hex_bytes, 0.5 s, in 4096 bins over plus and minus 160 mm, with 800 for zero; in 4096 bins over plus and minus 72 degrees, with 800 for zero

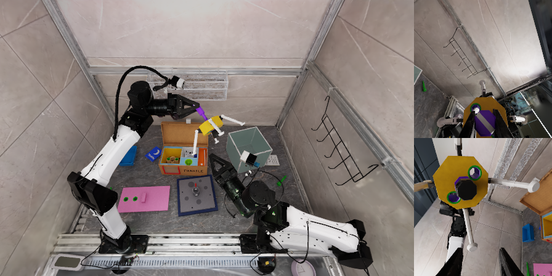R 27 485 314, -55 -13 83, 18 95 27, 41. L -37 393 476, 100 -4 -2, -5 -87 -49, 19. Camera 905, 1 76 65, 100 -1 0

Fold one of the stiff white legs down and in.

80480D8058057FF7FD91A80781A7FC7FC800812FFF
